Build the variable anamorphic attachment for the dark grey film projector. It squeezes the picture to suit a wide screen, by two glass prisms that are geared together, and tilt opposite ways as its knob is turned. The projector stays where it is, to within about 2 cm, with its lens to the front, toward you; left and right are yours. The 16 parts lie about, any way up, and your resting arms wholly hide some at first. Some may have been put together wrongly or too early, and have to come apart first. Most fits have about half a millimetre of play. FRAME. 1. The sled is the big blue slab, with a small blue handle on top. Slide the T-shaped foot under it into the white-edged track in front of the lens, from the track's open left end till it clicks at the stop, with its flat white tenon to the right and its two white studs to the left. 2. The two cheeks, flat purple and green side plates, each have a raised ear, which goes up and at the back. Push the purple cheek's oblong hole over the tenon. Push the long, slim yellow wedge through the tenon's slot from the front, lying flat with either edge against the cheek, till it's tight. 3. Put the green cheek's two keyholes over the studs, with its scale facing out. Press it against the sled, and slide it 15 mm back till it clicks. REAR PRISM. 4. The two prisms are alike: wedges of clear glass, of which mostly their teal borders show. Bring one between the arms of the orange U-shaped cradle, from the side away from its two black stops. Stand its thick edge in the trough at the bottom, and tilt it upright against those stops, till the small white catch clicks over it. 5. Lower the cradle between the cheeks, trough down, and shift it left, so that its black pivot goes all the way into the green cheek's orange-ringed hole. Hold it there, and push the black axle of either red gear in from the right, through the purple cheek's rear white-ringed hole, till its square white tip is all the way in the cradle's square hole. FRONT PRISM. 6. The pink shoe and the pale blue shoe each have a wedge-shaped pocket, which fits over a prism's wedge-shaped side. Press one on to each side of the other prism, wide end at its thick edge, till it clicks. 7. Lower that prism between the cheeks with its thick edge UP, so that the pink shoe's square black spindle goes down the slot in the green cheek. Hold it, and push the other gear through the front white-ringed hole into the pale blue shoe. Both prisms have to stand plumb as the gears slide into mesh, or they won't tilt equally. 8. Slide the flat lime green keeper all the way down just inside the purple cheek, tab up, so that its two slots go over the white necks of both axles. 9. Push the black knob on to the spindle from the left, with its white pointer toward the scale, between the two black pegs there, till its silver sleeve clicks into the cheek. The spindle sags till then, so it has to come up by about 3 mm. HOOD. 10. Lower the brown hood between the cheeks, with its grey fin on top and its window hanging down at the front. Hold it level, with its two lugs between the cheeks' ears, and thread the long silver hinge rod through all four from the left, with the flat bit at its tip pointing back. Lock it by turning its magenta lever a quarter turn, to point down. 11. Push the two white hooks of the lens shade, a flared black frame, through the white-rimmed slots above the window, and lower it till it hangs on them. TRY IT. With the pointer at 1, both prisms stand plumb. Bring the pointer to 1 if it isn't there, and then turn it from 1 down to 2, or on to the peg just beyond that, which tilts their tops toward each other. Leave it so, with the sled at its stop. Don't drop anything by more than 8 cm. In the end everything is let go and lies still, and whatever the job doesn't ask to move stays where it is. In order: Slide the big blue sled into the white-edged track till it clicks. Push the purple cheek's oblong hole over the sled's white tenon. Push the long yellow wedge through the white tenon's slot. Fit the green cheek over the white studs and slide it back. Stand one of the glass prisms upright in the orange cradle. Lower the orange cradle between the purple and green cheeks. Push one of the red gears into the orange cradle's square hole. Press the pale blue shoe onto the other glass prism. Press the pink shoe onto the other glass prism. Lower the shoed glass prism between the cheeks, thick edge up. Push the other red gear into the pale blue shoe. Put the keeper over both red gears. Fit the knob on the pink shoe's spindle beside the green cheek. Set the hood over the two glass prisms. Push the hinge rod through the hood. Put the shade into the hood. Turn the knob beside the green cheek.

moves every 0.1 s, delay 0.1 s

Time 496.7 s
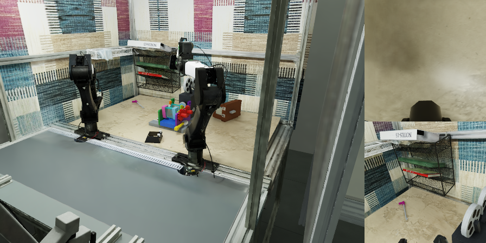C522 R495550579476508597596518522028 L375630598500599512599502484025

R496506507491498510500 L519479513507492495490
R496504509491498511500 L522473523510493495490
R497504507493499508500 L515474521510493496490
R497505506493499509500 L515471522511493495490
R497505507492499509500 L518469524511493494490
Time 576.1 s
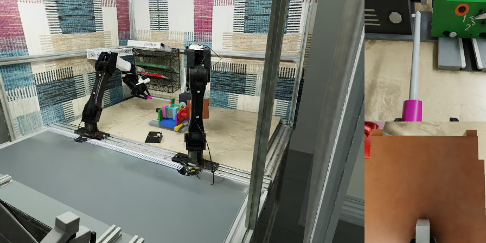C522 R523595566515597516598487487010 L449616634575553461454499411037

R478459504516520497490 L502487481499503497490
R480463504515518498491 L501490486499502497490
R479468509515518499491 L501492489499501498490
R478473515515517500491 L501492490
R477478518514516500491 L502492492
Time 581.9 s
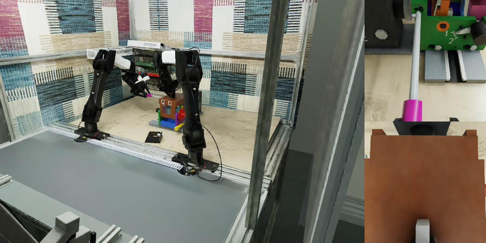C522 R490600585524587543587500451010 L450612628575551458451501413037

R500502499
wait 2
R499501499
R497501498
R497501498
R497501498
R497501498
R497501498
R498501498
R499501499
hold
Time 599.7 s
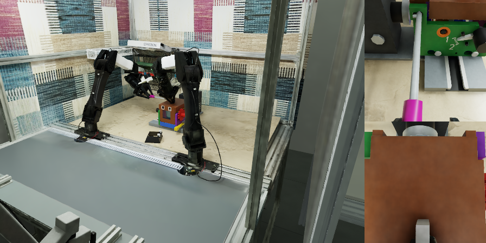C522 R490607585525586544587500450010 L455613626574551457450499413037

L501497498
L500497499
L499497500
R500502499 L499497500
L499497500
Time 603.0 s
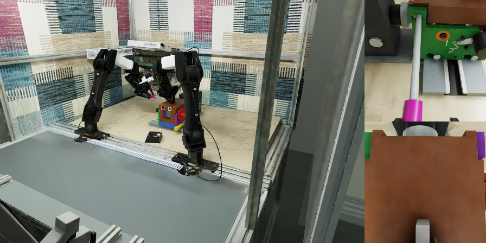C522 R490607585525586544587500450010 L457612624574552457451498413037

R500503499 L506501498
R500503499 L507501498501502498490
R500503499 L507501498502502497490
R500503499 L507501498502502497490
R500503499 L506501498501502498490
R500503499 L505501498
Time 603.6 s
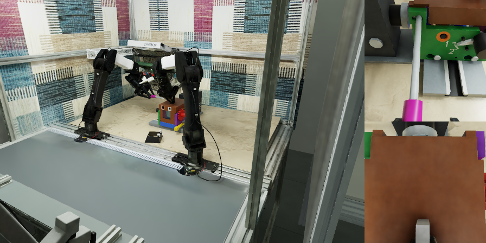C522 R490607585525586544587500450010 L457612624574552458451499413037

R500503499 L504500498
R500503499 L504500498
R500503499 L504500498
R500503500 L503500499
R500503500 L503500499
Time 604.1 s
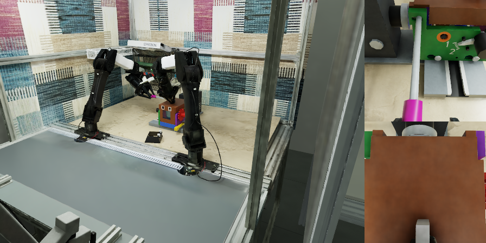C522 R490607585525586544587500450010 L458612624574552458451500413037

R500503500 L502500498
R500503500 L502500499
R500503500 L502500499
R500503500
R500503500 L495500501497498501490
R500503500 L496500501497498501490
R500503500 L501500497497498500490
R500503500 L506500494497498500490
R500503500 L511500492
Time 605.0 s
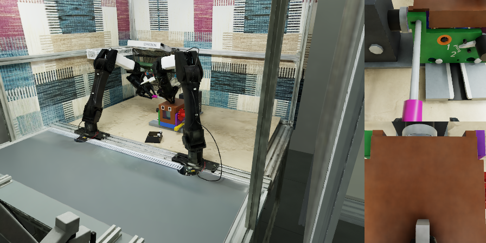C522 R490607584525586544587500450010 L460612623574551457449501414037

R500503500 L515499490
R500503500 L517498490
R500503500 L516497491
R500503500 L515496491504499501490
R500503500 L515496491505499501490
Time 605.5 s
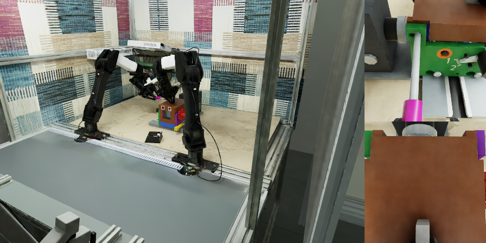C522 R490607584525586544587500450010 L466613619575548455450497414037

R500503500 L510496494505499501490
R500503500 L509496495505499501490
R501503500 L509496495504499501490
R500503500 L509496495505499501490
R500503500 L506496497505499501490
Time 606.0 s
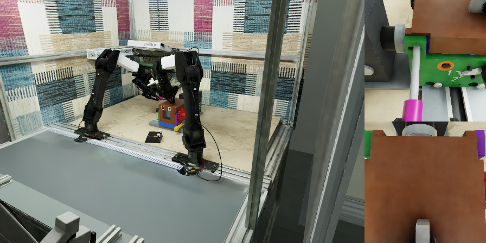C522 R490607584525586544587500450010 L470613617575548454450497414037

R501503500 L505496497505499501490
R500503500 L505496497505499501490
R500503500 L507496496505499501490
R500503500 L507496496506499501490
R500503500 L505496497506499501490
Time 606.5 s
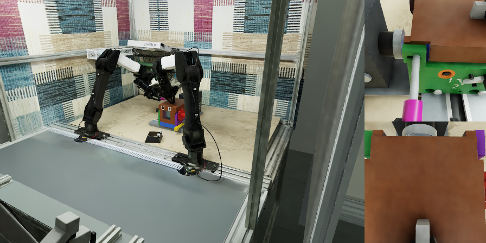C522 R490607584525586544587500450010 L473613615575548454449496414037

R501503501 L502496499506499501490
R500503500 L500496500505499501490
R500503500 L500496500505499501490
R500503500 L500496500506499501490
R501503501 L500496500506499501490
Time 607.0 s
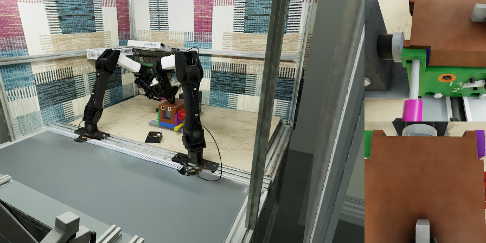C522 R490607584525586544587500450010 L474613615575548454449496414037

R501503500 L500497501505499501490
R500503500 L500497501503499500490
R501503500
R501503500
R500503500
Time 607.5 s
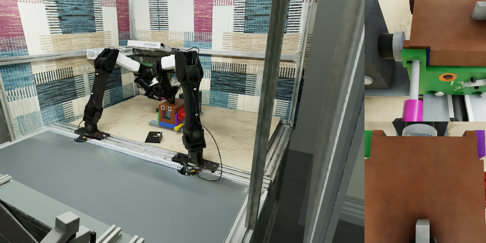C522 R490607584525586544587500450010 L474613615574551457450499413037

R500503501
R501503501
R501503501
R500503500
R500503500 L501499500
R501503501 L502498499
R501503501 L503498498
R500503500 L505498497
R500503501 L506498497
R500503501 L506498496
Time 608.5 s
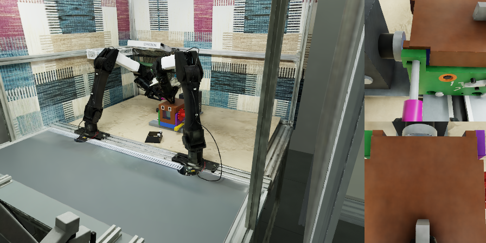C522 R490607584525586544587500450010 L474613614575551457451499413037

R501503501 L506498496
R500503501 L506498496
R500503500 L506498496
R500503500 L507498495
R500503500 L505498496
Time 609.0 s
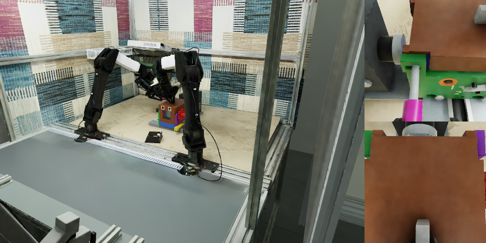C522 R490607584525586544587500450010 L475613613574552458451499413037

R500503501 L504498497
R500503500 L503498497
R500503500 L503498497
R500503500 L504498497
R500503501 L503498497
R500503500 L503498497
R500503500 L503498497
R500503500 L503498498
R500503500 L503498498
R500503501 L503498498
R500503501 L503498498
R500503500 L503498498
R500503501 L503498498
R500503500 L503498498
R500503500 L503498498
R500503501 L503498498
R500503501 L503498498
R500503501 L504498497
R500503500 L504498497
R500503500 L505498496
R500503500 L505498496
R500503501 L505498496
R500503501 L505498496
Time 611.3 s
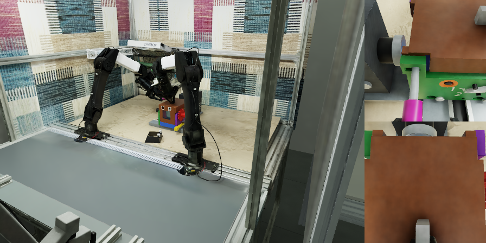C522 R490607584525586544587500450010 L476613613575552458451500413037

R500503501 L505498497
R500503501 L504498497
R500503501 L504498497
R500503501 L505498496
R500503501 L505498496
R500503501 L504498496
R500503501 L504498497
R500503501 L504498497
R500503501 L505498496
R500503501 L505498496
R500503501 L502499498
R500503501 L500499500
R500503501 L500499498503501498490
R500503501 L501500497505501496490
R500503501 L501500499502501498490
R500503501 L501499501498501501490
R500503501 L501498501494501503490
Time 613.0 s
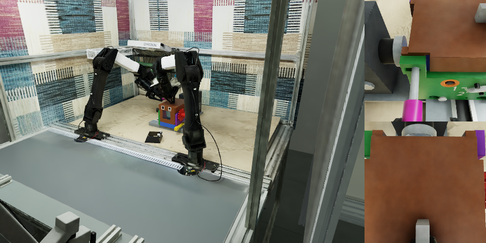C522 R490607584525586544587500450010 L476613613576552460451504413037

R500503501 L501498501492501504490
R500503501 L502498500496501501490
R500503501 L502498498500501498490
R500503501 L502498498503501496490
R500503501 L501499497505501496490
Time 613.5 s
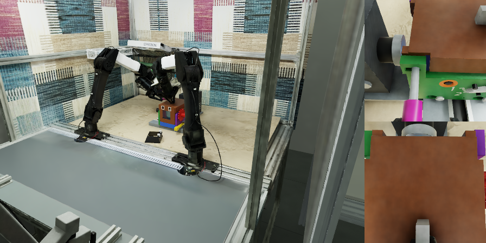C522 R490607584525586544587500450010 L476613613574552458451500413037

R500503501 L502499497501501498490
R500503501 L503498497497502500490
R500503501 L503498496496502501490
R500503501 L503498497496502500490
R500503501 L503498497496502500490
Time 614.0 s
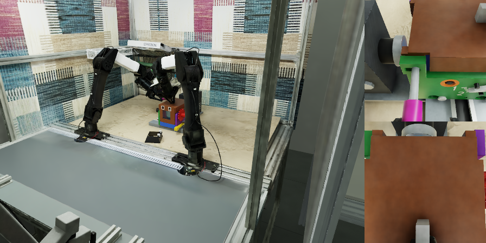C522 R490607584525586544587500450010 L476613613575552460451503413037

R500503501 L503498497496502500490
R500503501 L503498497497502500490
R500503501 L503498497497502500490
R500503501 L503498497497502500490
R500503501 L503498497
R500503501 L503498497
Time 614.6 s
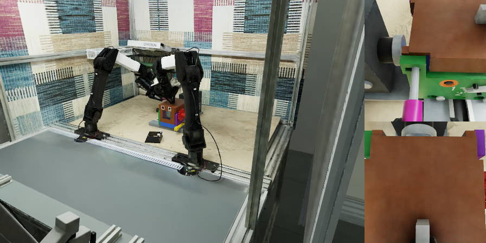C522 R490607584525586544586500450010 L476613613574553459451500413037

R500503501 L503498497
R500503501 L503498497
R500503501 L503498498
R500503501 L503498498
R500503501 L501499500500501497490
R500503501 L499499502
R500503501 L498499503
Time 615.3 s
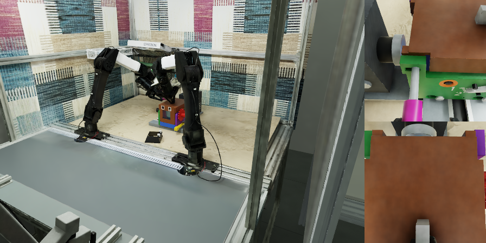C522 R490607584525586544586500450010 L476613613574553458451499413037

R500503501 L496499504500500498490
R500503501 L495499506
R500503501 L495499506
R500503501 L495499505
R500503501 L495499505
R500503501 L495499505
R500503501 L495499505
R500503501 L495499505
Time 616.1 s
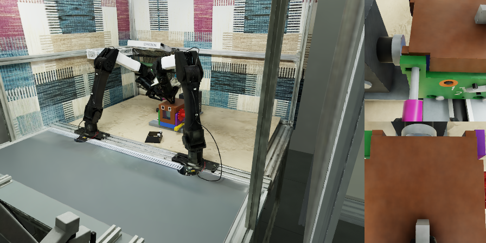C522 R490607584525586544587500450010 L476613613574553458451500413037

R500503501 L495499505
R500503501 L496499504
R501503501 L497499504
R501502501 L497499503
R501503501 L498499501
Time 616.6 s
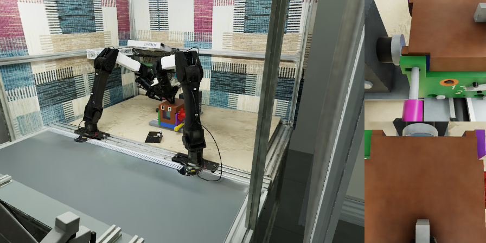C522 R489607584525586544587500450010 L476613613574553458450501414037

R501503501 L498498501
R501503501 L499498501
R501503500
R501503500
R501503500
R501503500
R501503500 L499499501
R502503500 L498499501499499499490
R501503500 L499498499
R501503500 L501499497
R502503500 L502498497500500498490
R502503500 L503498496
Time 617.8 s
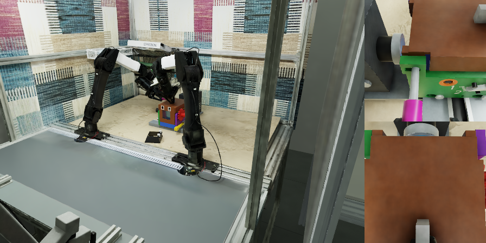C522 R489607584524586544587500451010 L475613614574552457450499413037

R502503500 L504498496
R501503500 L505498495
R501503500 L506498495
R502503500 L506498495
R502503500 L505498496
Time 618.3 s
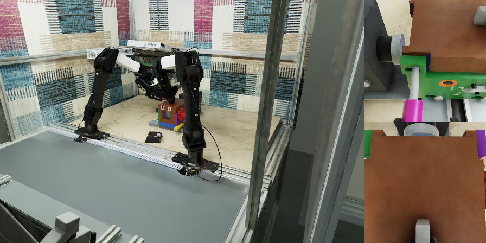C522 R489607584524586544587500451010 L475613613574551457451498413037

R501503500 L505498496
R501503500 L505498496503501498490
R501503500 L505498496503501498490
R501503500 L505498496503501498490
R501503500 L504498497503501499490
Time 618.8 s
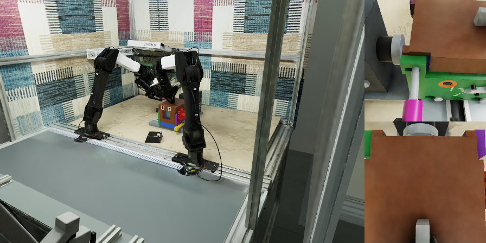C522 R489607584525586544587501450010 L475613613575550457451497413037

R501503500 L504498497503501500490
R501503500 L503498497503501500490
R501503500 L503498498503501500490
R501503501 L503498498503501500490
R501503500 L502498498
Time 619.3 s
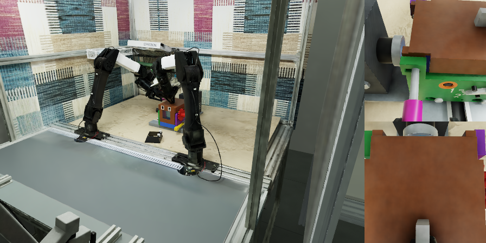C522 R489607584525586544587501450010 L476613613575550457451498413037

R501503500 L501498499
R501503500 L500498499
R501503501
R501503501
R501503500
R501503500
R501503500
R501503501
R501503501
R501503501
R501503501
R501503501 L499498502
R501503501 L497499504
R501503501 L495499505
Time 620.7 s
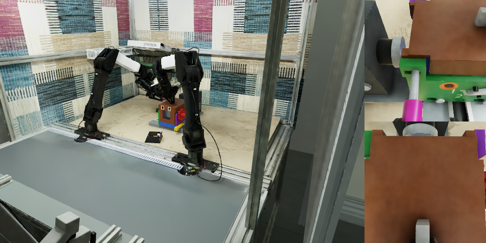C522 R489607584525586544587501450010 L476613613575551458451500413037

R501503501 L494499506
R501503500 L495499505
R501503501 L495499505
R501503501 L495499505
R501503501 L495499505
R501503501 L495499505
R501503501 L495499505
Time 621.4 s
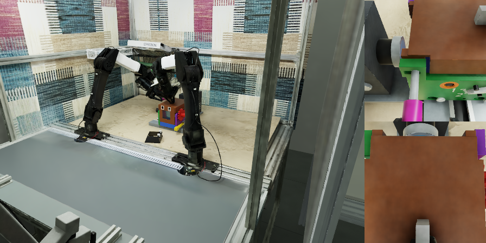C522 R489607584525586544587501450010 L476613613575552458450501413037

R501503501 L496499505
R501503501 L496499505
R501503501 L496499504
R501503501 L496499505
R501503501 L496499505
R501503501 L496499505
R501503501 L496499505
R501503501 L496499503
R501503501 L497499502499500499490
R502503501 L496500503
R501503501 L495500504
R501503501 L495500503
R501503501 L496499502
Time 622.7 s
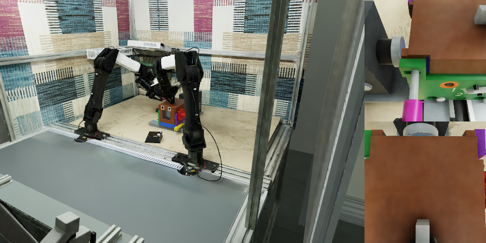C522 R489607584525586544587501450010 L476613613574552458450502414037

R501503501 L498499500
R501503501 L499499499
R501503501 L500499499
R501503501 L501499498
R501503501 L502499498
R501503501 L503499497
R501503501 L503499497
R502503501 L503499497
R501503501 L503499497
R501503501 L503499497
R501503501 L503499497
R501503501 L502499497
R501503501 L502499497
R501503501 L502500497
R501503501 L502500497
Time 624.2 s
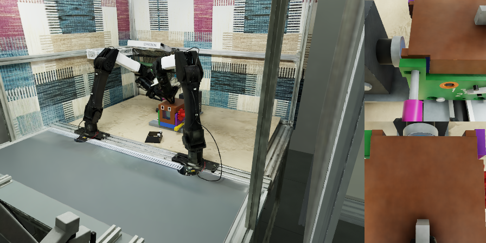C522 R489607584525586544587501450010 L476613613574552458450501413037

R501503501 L501500497
R501503501 L501499498
R501503501 L501499498
R501503501 L501499498
R501503501 L501499498
R501503501 L501499498
R501503501 L501499498
R501503501 L503500497
R501503501 L504501495
R501503501 L504502496503501497490
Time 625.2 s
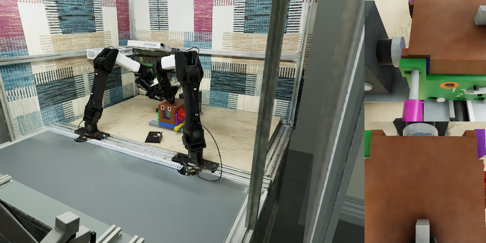C522 R489607584525586544587501450010 L476613613575552458451502413037

R501503501 L504503496507501494490
R501503501 L504502498501501498490
R501503501 L503501500494500503490
R501503501 L503500500489501506490
R501503501 L504498501486501508490
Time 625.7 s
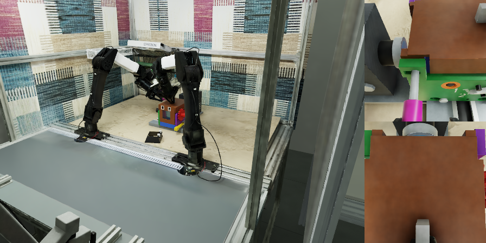C522 R489607584524586544587501450010 L476613613576551460451505413037

R501503501 L504499499493501503490
R501503501 L504500497501502497490
R500503501 L504501497508502493490
R500503501 L503501496511502491490
R500503501 L503501497503501496490
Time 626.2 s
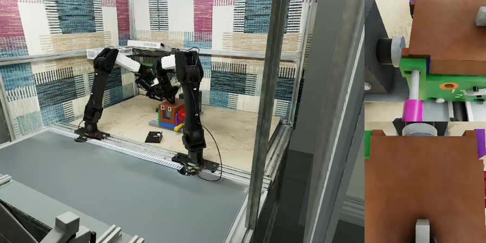C522 R489607584524587544587501450010 L476613613575552459451502413037

R501503501 L502500499494501502490
R501503501 L502500499489501505490
R501503501 L503500499486501507490
R501503501 L504501499494502502490
R500503501 L505502498502502496490
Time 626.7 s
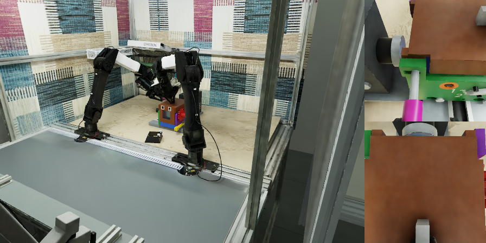C522 R489607584524587544587501450010 L476613613574552458452499413037

R500503501 L505502499507502493490
R501503501 L505502499509502492490
R500503501 L505501498505502495490
R500503501 L505500498500502498490
R500503501 L505500497496502500490
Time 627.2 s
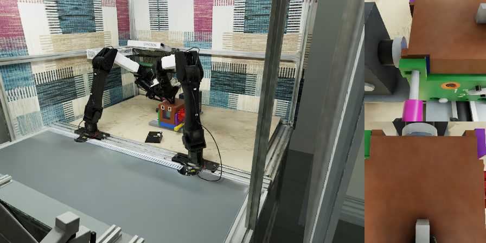C522 R490607584524587544587501450010 L476613613576552461452505413037

R501503501 L505500496494502502490
R500503501 L505499496495502502490
R500503501 L505499497495502501490
R500503501 L505500497496502500490
R501503501 L505500497496502500490
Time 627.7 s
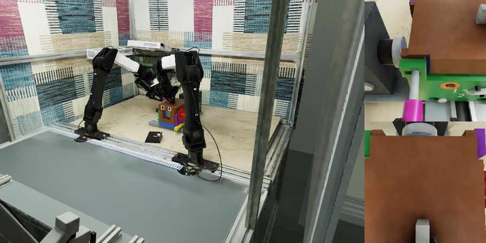C522 R489607584524587544587501450010 L476613613576552460452504413037

R501503501 L505500497496502500490
R500503501 L505500497496502500490
R500503501 L505500497496502500490
R500503501 L505500497496502500490
R500503501 L505500497496502500490
R500503501 L505500497496502500490
R501503501 L505500497496502500490
R501503501 L505500497496502500490
R500503501 L505500497496502500490
R500502501499500499516 L505500497496502500490
R499500501500500499516 L505500497496502500490
R499498501500500499513 L505500497496503500490
R495495504 L505500497497503500490
R494495504 L505500497497503499490
R494495505 L505500497497503499490
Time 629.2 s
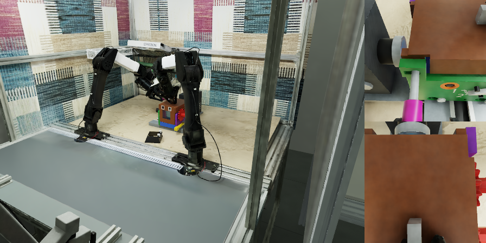C522 R491607583526587542586499449024 L476613613575552460452502412037

R494495505501497501500 L505500497497503499490
R494495505501497501500 L505500497497503499490
R494495505502497501500 L505500497497503499490
R494495505502497501500 L505500497497503498490
R494495505502498501500 L506500497497503498490
R494495505 L506500497497503498490
R495496504 L505500497497503498490
R496496504503498501500 L505500497497503498490
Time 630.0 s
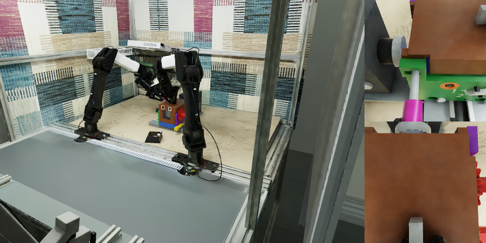C522 R490607583526587541586498449024 L476613613575553460452502412037

R497496504 L506500497497503498490
R498496503 L505500497497503498490
R498497503 L505500497497503498490
R498497503 L506500497497503498490
R499497502 L505500497497503498490
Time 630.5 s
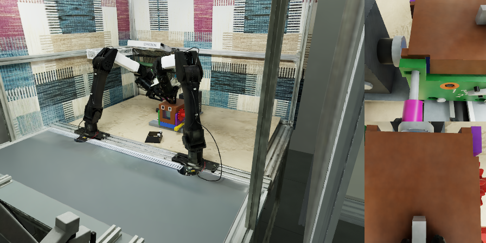C522 R490607583525587541587498451024 L476613613575553460452502412037

R500497502 L505500497497503498490
R502497502 L505500497497503498490
R504497502 L505500497497503498490
R505497501 L505500497497503498490
R504497501 L505500497497503498490
R504498501 L505500497497503498490
R504498501 L507500497497503498490
R504498501 L508499496497503499490
R503498501 L509499495497503499490
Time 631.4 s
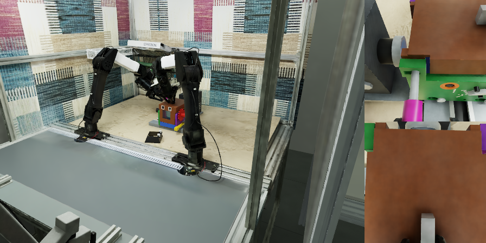C522 R488607583523588542588500452024 L476613613575553460452502412037

R503498501 L511498495498503499490
R503498501 L510499495498503498490
R503498501 L510499494498503498490
R502498500 L510499494498503498490
R501498500 L510499494498503498490
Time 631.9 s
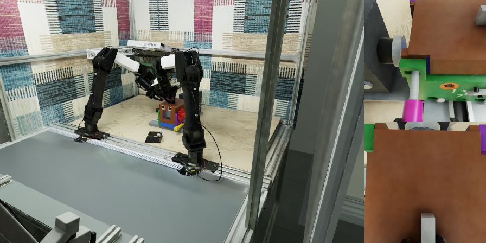C522 R489607584523587543587500452024 L476613613575553460453501412037

R501498500 L510499494498503498490
R502498500 L510499494498503498490
R502498500 L510499494498503498490
L510499495498503498490
L509499495498503498490
L509499495498503498490
L509499495498503498490
L509499495498504498490
L509499494498504498490
L504499498498503498490
L500500501498503498490
L499500501498503498490
L501500500503503495490
L502502499507503492490
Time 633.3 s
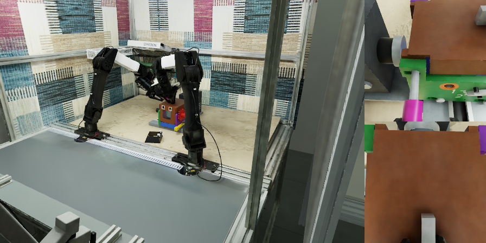C522 R489607584524587543587500451024 L476612613575553460453501412037

L501501501502503495490
L501500503496502500490
L501499503490502503490
L502498503486502505490
L502499500494503500490
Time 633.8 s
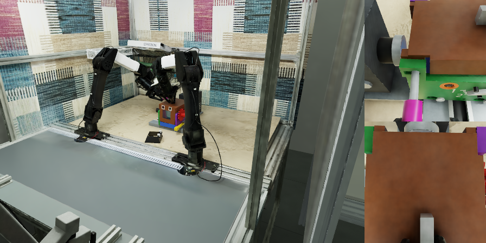C522 R489607584524587543587500451024 L476612613574554460453499412037

L502500499502503494490
L502501499507503490490
L501501498511503489490
L502500499506503492490
L503499499501503496490
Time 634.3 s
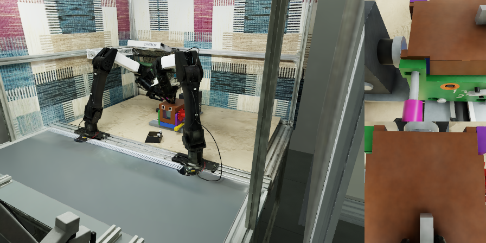C522 R489607584524587543587500451024 L477613613576553461452504412037

L504499498496503499490
L504499497494503501490
L505498498494503500490
L505499498495503499490
L504499497496503498490
